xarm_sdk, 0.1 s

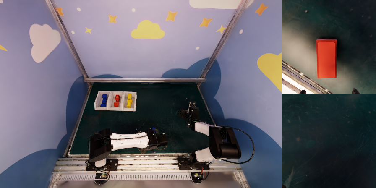R 369 -350 63, 76 -20 -62, -27 -96 -1, 97. L 103 28 83, 22 15 -96, 60 -80 1, 50. Camera -113 48 908, 63 -1 -78, -1 -100 0
right.set_servo_cartesian([369.1, -349.8, 62.8, -178.7, -51.9, -16.7])
right.set_gripper_position(846)
left.set_servo_cartesian([103.0, 28.0, 83.3, 179.5, -15.3, 37.3])
left.set_gripper_position(439)

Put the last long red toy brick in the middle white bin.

right.set_servo_cartesian([369.2, -349.6, 63.0, -178.5, -52.0, -16.9])
left.set_servo_cartesian([103.2, 31.6, 84.2, 180.2, -16.0, 37.3])
left.set_gripper_position(436)
